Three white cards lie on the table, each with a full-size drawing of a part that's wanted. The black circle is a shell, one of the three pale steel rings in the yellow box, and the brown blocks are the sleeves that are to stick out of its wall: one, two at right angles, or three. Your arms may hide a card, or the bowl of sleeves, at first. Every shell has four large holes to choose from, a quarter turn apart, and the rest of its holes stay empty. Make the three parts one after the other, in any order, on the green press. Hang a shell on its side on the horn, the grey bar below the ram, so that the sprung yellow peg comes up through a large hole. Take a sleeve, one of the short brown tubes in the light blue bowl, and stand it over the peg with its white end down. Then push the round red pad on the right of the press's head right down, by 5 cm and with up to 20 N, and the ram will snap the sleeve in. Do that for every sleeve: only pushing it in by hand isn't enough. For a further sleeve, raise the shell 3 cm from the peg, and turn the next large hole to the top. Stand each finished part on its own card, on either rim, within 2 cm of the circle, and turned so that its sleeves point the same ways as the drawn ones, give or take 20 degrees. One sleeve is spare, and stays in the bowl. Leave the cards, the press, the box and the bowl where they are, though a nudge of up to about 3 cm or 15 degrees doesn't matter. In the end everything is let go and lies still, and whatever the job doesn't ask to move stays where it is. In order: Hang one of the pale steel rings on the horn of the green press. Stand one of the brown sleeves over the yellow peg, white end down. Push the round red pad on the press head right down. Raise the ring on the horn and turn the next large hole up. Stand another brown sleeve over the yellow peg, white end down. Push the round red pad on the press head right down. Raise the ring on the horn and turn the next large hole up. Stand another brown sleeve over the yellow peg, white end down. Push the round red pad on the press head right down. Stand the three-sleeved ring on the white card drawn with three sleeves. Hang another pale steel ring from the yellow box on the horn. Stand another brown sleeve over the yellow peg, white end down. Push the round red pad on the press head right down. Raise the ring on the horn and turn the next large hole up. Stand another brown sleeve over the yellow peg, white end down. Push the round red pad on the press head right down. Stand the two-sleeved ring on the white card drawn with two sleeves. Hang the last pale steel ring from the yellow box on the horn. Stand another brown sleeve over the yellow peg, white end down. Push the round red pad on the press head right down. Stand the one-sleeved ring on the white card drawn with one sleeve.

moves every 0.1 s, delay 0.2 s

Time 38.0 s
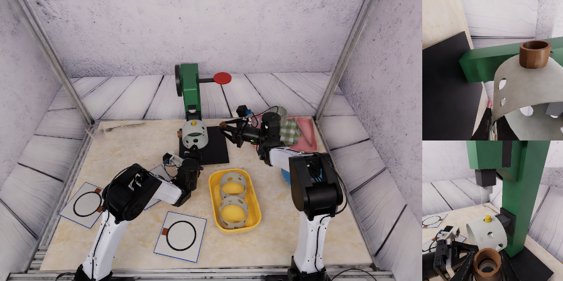C549 R505666405408505540540504591027 L480698404504507600513401507004

R498487502505501502490
R499486502505501502490
R499487502505501502490
R499487502505501502490
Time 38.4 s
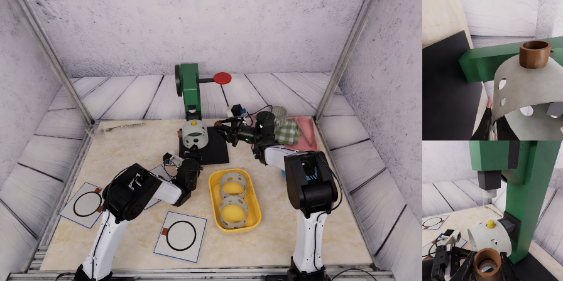C549 R502666405408505539539503592027 L480698404504507600513401507004

R499488502505501502490
R499488501505501502490
R499491501504501502490
R499494500
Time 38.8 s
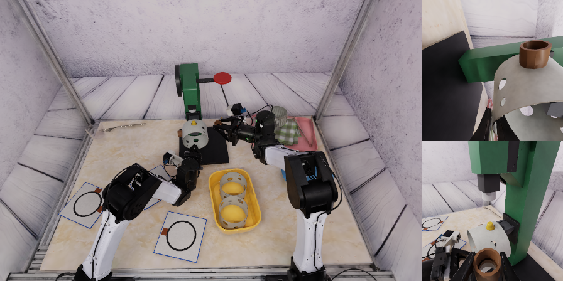C549 R502665406408503539539502592027 L480698404505507600514401507004

R500497500
hold
hold
hold
